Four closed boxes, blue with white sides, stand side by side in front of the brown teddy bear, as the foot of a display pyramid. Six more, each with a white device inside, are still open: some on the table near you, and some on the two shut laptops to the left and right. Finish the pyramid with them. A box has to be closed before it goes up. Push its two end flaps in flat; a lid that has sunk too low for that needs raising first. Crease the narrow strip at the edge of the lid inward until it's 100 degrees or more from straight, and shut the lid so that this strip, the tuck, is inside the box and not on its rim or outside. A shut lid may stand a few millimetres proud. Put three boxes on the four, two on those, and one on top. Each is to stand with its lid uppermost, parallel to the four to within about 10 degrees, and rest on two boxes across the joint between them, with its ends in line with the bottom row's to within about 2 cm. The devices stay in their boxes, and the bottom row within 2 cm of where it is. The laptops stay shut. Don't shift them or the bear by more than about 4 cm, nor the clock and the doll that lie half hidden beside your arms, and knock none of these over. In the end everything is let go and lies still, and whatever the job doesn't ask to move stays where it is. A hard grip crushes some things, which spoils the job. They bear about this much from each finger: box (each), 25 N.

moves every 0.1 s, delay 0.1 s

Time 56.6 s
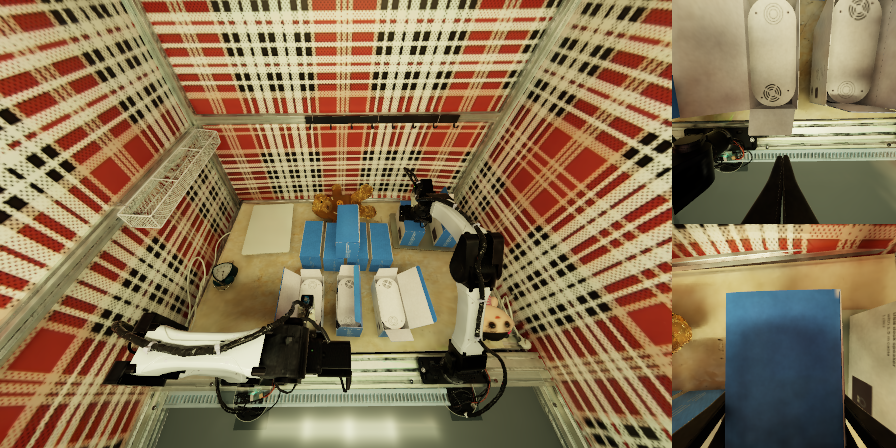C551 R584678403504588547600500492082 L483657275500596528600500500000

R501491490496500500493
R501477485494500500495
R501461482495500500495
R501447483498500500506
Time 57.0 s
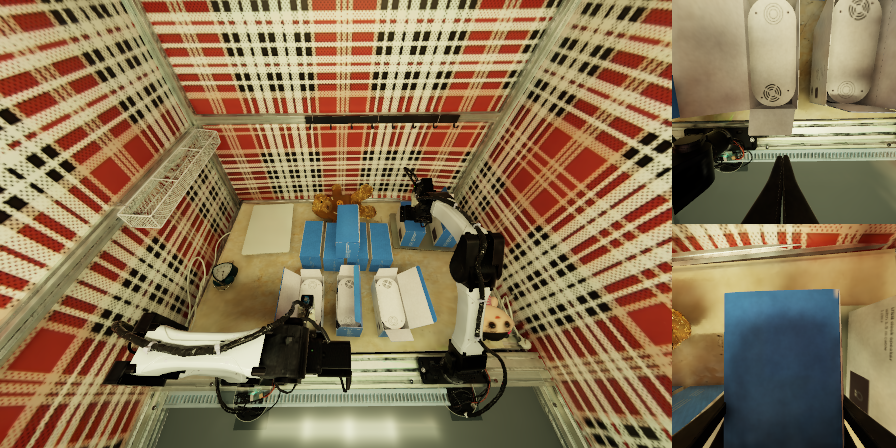C551 R584675400504591542600500492081 L483657275500596528600500500000

R502433480
R502420473503500500500
R502430477505500501500
R502426475506500501500
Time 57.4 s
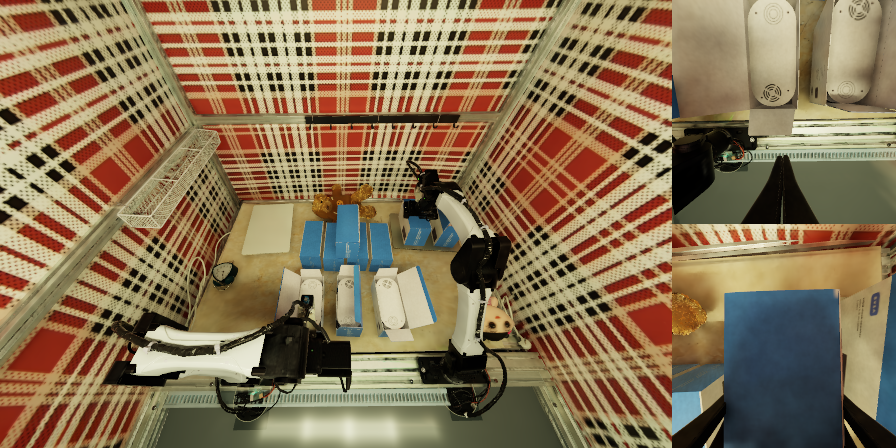C551 R584662395504592539600500492081 L483657275500596528600500500000

R502428473505500501500
R497430475507501501500
R491430477509502501500
R479443482511502501500
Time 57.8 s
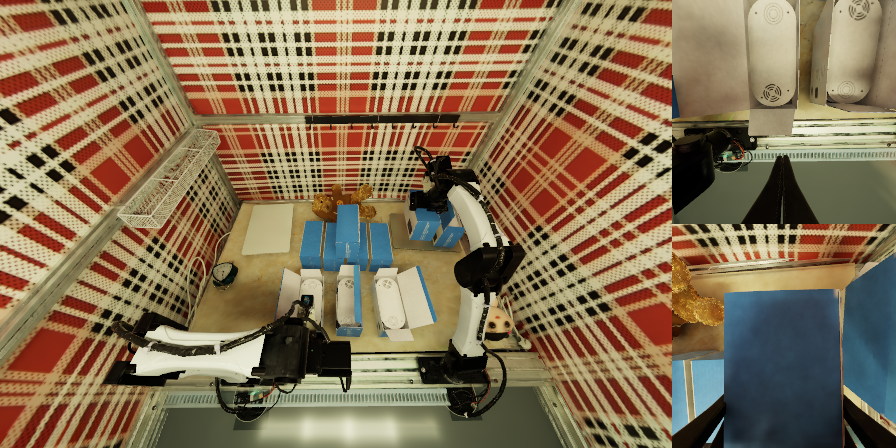C551 R584645389503590543600501492081 L483657275500596528600500500000

R470452488513502502500
R467466488512502502500
R468476488510502502500
R470481490509503501500
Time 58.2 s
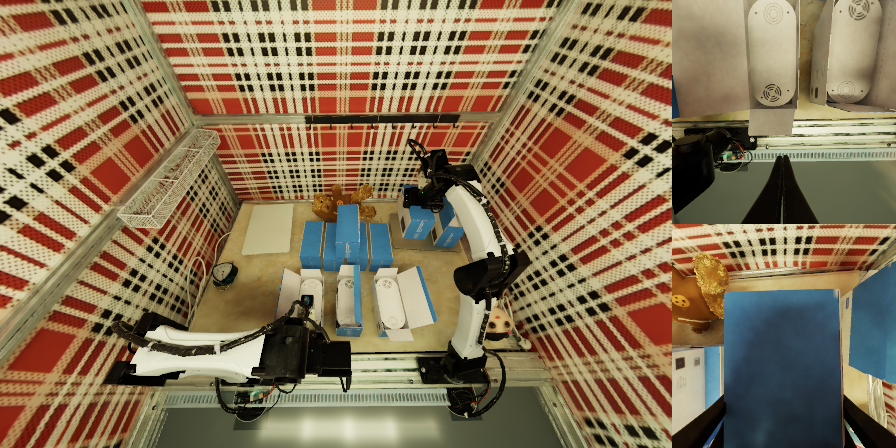C551 R571639383499589546600503495081 L483657275500596528600500500000

R471481492510504501500
R470479493510504501500
R470478492511504501500
R471476492511504502500
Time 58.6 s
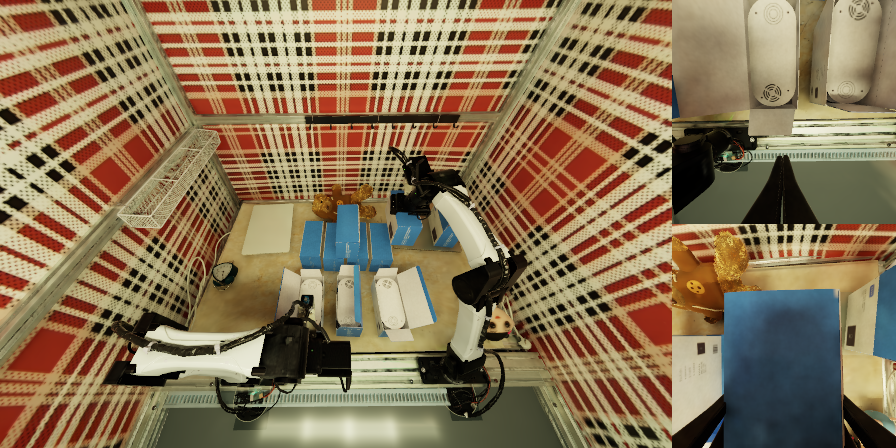C551 R558640378499589545600504496081 L483657275500596528600500500000

R471476491511504502500
R470476493511503502500
R469477494512502503500
R471486496511502503500
